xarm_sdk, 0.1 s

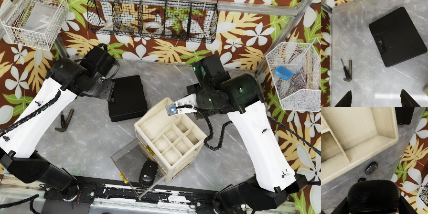R 273 -142 336, 45 19 -87, 79 37 49, 59. L 316 198 304, 51 17 -84, -6 -97 -23, 66. Camera -91 -46 887, 52 2 -86, 9 -100 3
right.set_servo_cartesian([273.0, -142.1, 335.8, 150.9, 0.7, 114.6])
right.set_gripper_position(528)
left.set_servo_cartesian([315.7, 198.4, 304.5, -164.4, -29.1, -11.4])
left.set_gripper_position(584)

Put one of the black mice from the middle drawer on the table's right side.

right.set_servo_cartesian([290.1, -168.6, 331.3, 151.1, -0.3, 112.0])
right.set_gripper_position(170)
left.set_servo_cartesian([315.6, 198.3, 304.4, -164.4, -29.0, -11.4])
left.set_gripper_position(591)
